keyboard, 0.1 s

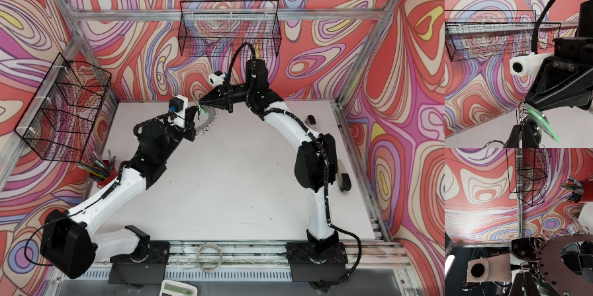R -71 568 567, -97 2 -25, 2 100 -1, 2. L -105 583 543, 47 -2 88, 88 6 -47, 2. Camera 937, -2 83 56, 100 2 0

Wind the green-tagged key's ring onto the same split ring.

R> x2 L> d1 f1 i2 q1 l1 x2
